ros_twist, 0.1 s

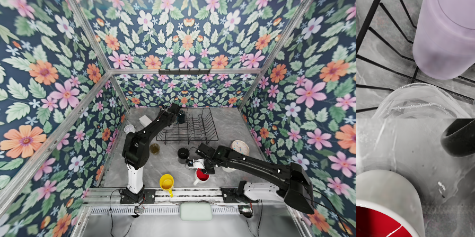R 138 -90 82, 2 18 -98, 100 -1 2, 35. L 467 143 140, 56 19 -81, 35 -94 1, 70. Camera -48 64 801, 63 0 -77, -1 -100 0

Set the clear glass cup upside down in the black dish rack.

right_twist: {linear: {x: -0.004, y: -0.010, z: -0.035}, angular: {x: -0.02, y: 0.01, z: -0.02}}
right_gripper: {position: 0.034}
left_twist: {linear: {x: -0.003, y: 0.002, z: -0.077}, angular: {x: 0.03, y: 0.10, z: 0.02}}
left_gripper: {position: 0.029}
